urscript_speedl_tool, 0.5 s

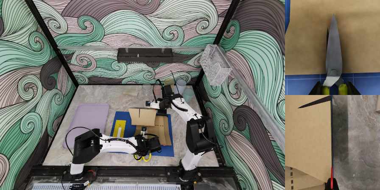R 92 753 506, -39 86 31, 6 -32 95, 2. L 3 851 291, 5 89 46, 100 -1 -9, 34. Camera 887, 0 76 65, 100 0 0

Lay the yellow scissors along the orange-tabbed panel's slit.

speedl(in_tool([0.000, 0.000, 0.000, 0.00, 0.00, 0.00]), a=5) # right
rq_move(255) # right
speedl(in_tool([-0.002, 0.000, 0.000, 0.00, 0.00, 0.00]), a=5) # left
rq_move(201) # left
